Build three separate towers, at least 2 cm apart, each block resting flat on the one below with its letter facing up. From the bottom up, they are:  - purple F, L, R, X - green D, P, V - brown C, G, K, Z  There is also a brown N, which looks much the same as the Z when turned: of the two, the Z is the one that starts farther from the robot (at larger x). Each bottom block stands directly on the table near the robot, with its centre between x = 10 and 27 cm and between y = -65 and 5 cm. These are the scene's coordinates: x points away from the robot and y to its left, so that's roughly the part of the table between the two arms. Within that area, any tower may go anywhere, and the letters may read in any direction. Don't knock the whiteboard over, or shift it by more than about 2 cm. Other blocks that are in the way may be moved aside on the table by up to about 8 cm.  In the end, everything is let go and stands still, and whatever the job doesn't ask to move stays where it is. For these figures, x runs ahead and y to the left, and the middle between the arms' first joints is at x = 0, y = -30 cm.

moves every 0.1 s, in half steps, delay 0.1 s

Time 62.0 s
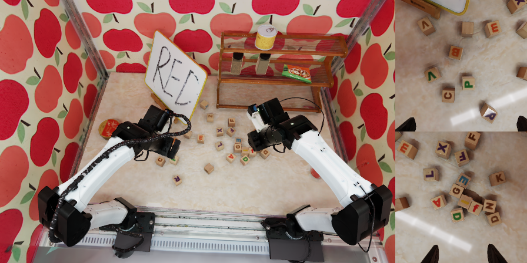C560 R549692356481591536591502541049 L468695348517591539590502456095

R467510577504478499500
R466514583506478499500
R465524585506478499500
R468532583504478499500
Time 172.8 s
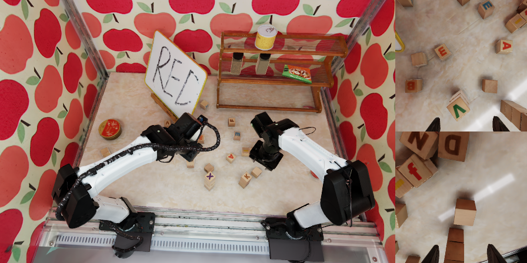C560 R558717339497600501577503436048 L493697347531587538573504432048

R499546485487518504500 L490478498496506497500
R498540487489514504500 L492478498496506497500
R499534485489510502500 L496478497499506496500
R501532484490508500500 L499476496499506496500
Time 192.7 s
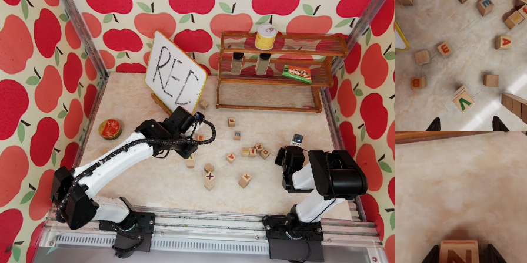C560 R597733363528554579594499467048 L490694347532588535571502430048

R492502478463500511500
R490504478454500518500
R489496484453500522500
R493492484455500524500
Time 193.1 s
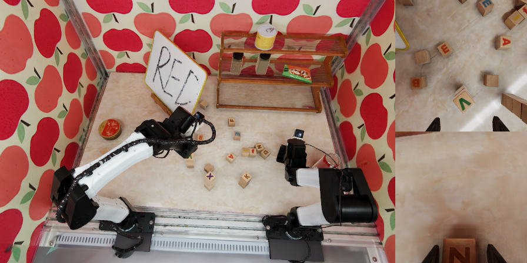C560 R596729363527566571594497467048 L490694347532588535571502430048

R493496484455500524500
R492492486457500524500
R489490492459500523500
R491494494457500522500
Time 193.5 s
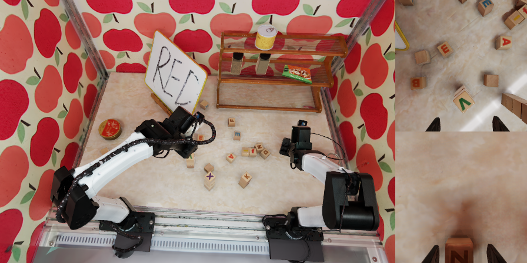C560 R597724365521579558594499466048 L490694347532588535571502430048

R489510484451500523500
R488516475446502524500
R487516471459502521500
R489514473475502516500
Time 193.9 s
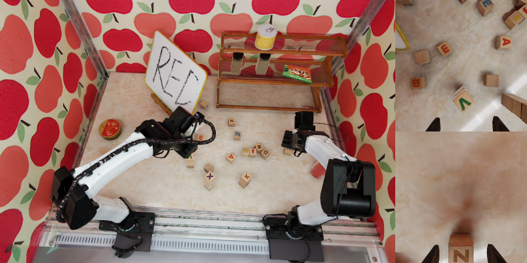C560 R597724366516591539594498466048 L490694347532588535571502430048

R488512475486500511500
R492506486492502509500
R495504495497502507500
R496502499498502508500
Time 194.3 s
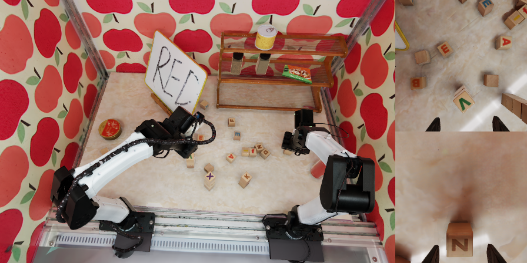C560 R596725363514593533594498466048 L490694347532588535571502430048

R496500501501502506500
R497500504
R497498506
R499498504
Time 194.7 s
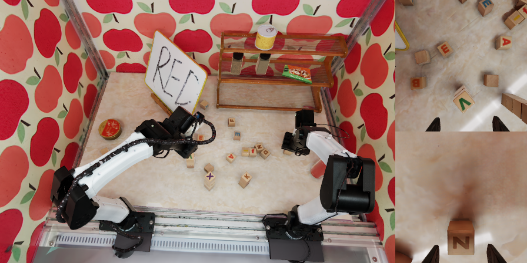C560 R596726362511594533594501465048 L490694347532588535571502430048

R501498504
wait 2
R500514510504498499500
R501524518509496498500
R501526518509496498500
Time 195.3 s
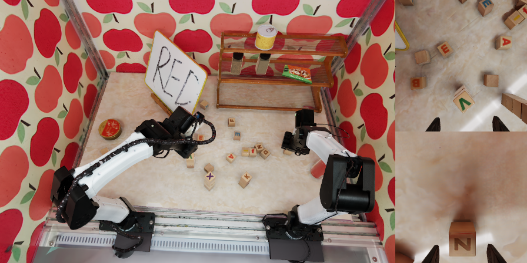C560 R596726364511593535594502465048 L490694347532588535571502430048

R498532508504496499500
R498530500
R497532493
R498530491
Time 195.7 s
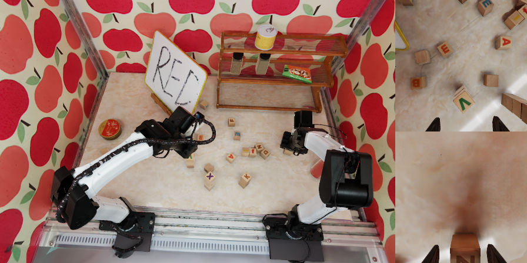C560 R596730365511593536594502465048 L490694347532588535571502430048

R498526491
R498524489496496499500
R497524485494496499500
R497524481494496499500
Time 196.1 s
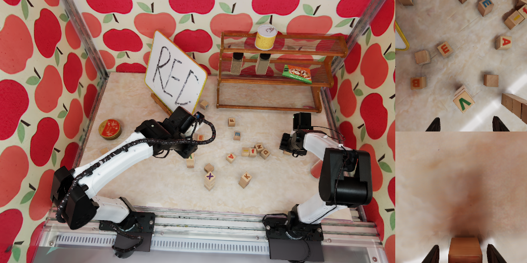C560 R596732365511593536594502465048 L490694347532588535571502430048

R497520483494496499500
R497516485
R498514487
R498512489
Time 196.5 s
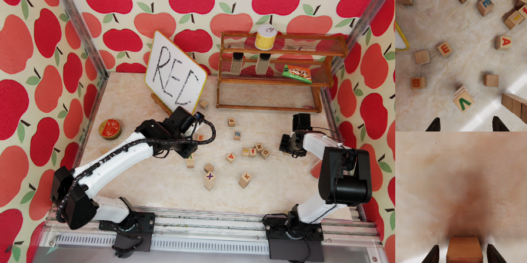C560 R596733364511593534594502465048 L490694347532588535571502430048

R498512489
R498510489
R498508491
R498504498
hold
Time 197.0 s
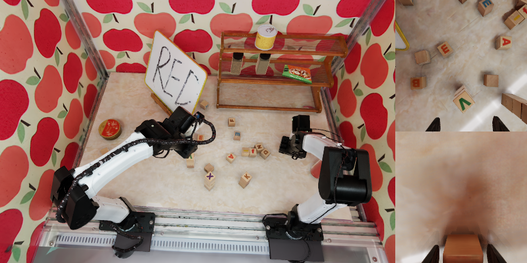C560 R596735363511594533594501467048 L490694347532588535571502430048

hold
hold
hold
hold
R500498500500502500469
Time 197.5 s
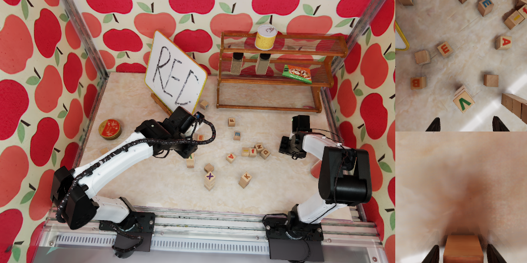C560 R596735363511594533594501467048 L490694347532588535571502430048

R500498500500502500469
R500498500500500500483
R500500500500502500488
R500500500500502500488
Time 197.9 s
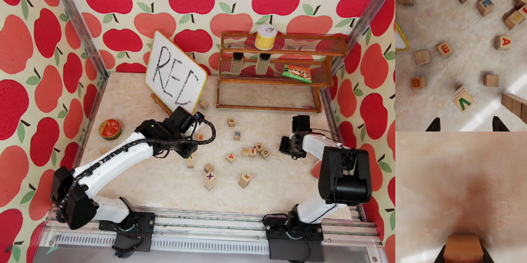C560 R596735363511594533594501467030 L490694347532588535571502430048

R500498500500500500488
R498488487496498501490
R494476477489496502490
R487448471487484502490
R481418470489470502490
R465398469498460502490
R450396464502452500490
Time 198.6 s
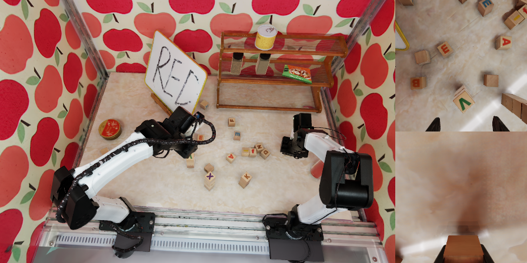C560 R594727360507595530597500475030 L490694347532588535571502430048

R431410448502452500490
R418420441500450500490
R415432443502454502490
R421442446502460502490
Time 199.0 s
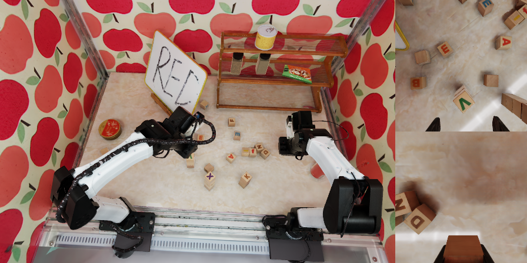C560 R582714353500594533600500499030 L490694347532588535571502430048

R432452452502466502490
R432456452502466500490
R430458452504466501490
R429456454504466501490
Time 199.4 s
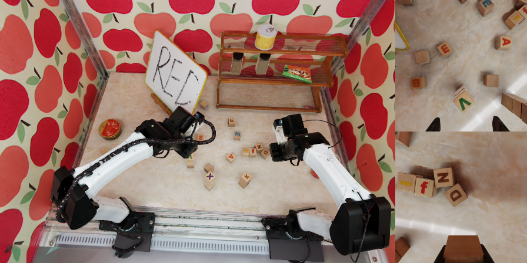C560 R571709346493594533598501518030 L490694347532588535571502430048

R432460452504468501490
R432464450504470501490
R436466451504472501490
R438468451504472503490
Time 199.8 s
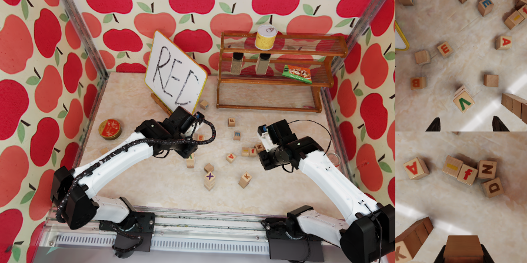C560 R558706338486594531592502539030 L490694347532588535571502430048

R440470452504472503490
R449474460504476501490
R452480464504476501490
R461484472504476501490
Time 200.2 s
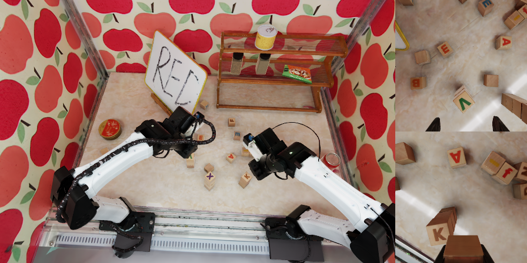C560 R548705330480594527584502554030 L490694347532588535571502430048

R466486477506478501490
R478498488506482501490
R487506495506486501490
R494512501506490503490
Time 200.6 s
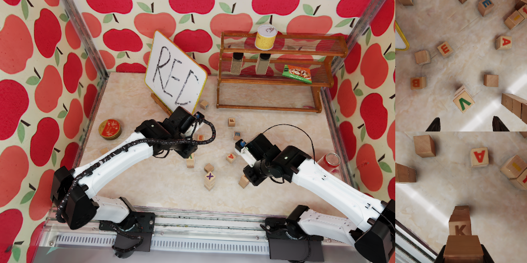C560 R544705327478594525579502562030 L490694347532588535571502430048

R494516499504490503490
R494510499504490503490
R493508503506492503490
R493510503504494503490
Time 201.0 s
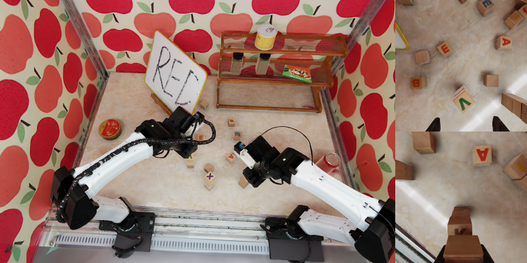C560 R544708327478594525577501564030 L490694347532588535571502430048

R494514501504496503490
R494508501
R494504501
R494498501
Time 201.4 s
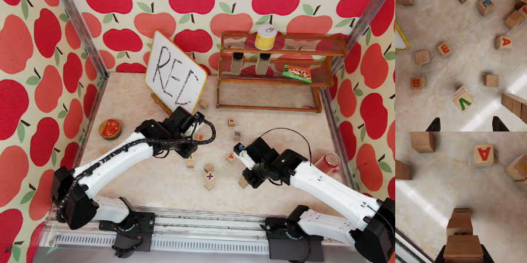C560 R544710327478594525577501564030 L490694347532588535571502430048

R494498501
hold
hold
hold
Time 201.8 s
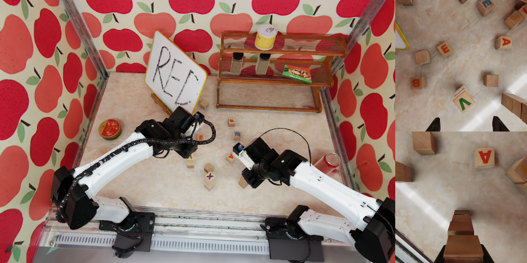C560 R543710327477594526576501565030 L490694347532588535571502430048

hold
hold
R498504500502498502490
R494510501503500505490
R494514499502500502490
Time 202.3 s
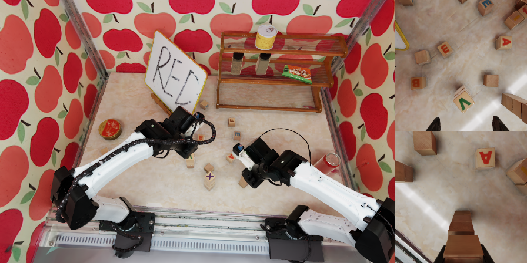C560 R543711327476593526575501566030 L490694347532588535571502430048

R496514499
R498506502500502502519
R500506502498502500519
R509492494495502495514
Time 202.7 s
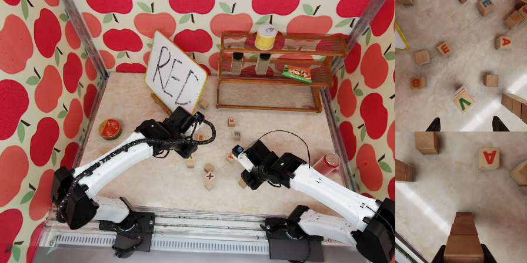C560 R543712327475593527575501566048 L490694347532588535571502430048

R517476485491502492500
R522440482494502497500
R519404485502502502500
R524398480510502510500
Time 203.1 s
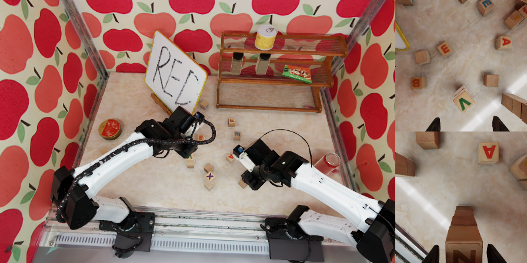C560 R544706325476593526575501567048 L490694347532588535571502430048

R530412471514502513500
R535448466510502510500
R530468471508502510500
R519484483
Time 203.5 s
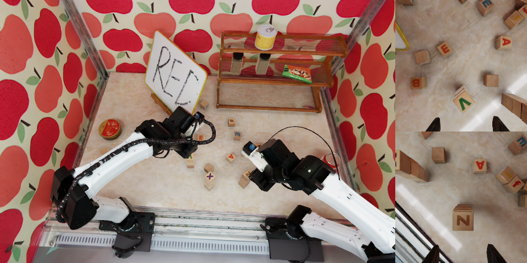C560 R547693322467587536574501567048 L490694347532588535571502430048

R512498490
R509508496495502495500
R507510497495502495500
R507510497495502495500
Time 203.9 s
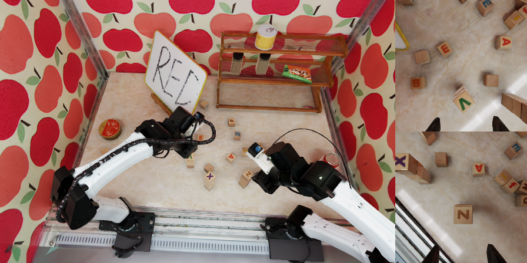C560 R548691321464586538574501567048 L490694347532588535571502430048

R507508497495502495500
R506508499494502497500
R504504499
hold
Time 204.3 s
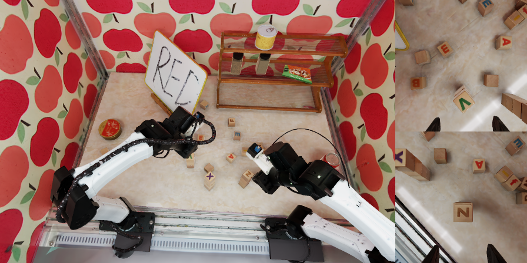C560 R549693320466587536575501566048 L490694347532588535571502430048

hold
hold
hold
hold
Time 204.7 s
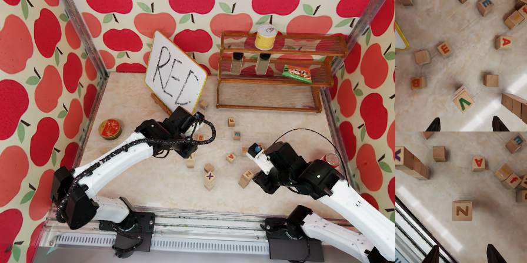C560 R549693320467587535575502566048 L490694347532588535571502430048

hold
hold
hold
hold
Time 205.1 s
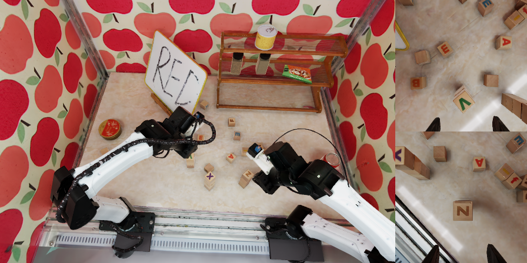C560 R549693320466587535575502566048 L490694347532588535571502430048

hold
hold
hold
hold
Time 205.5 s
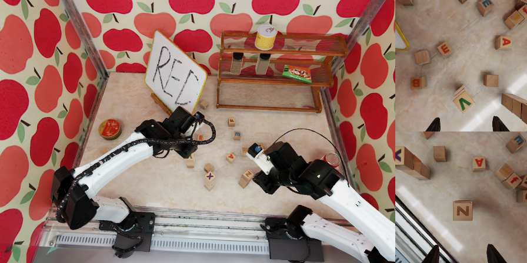C560 R549693320466587535575502566048 L490694347532588535571502430048

hold
hold
hold
hold
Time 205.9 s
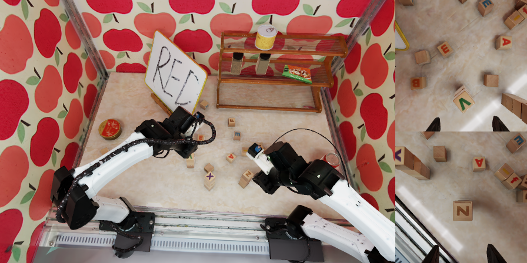C560 R549693320466587535575502566048 L490694347532588535571502430048

done
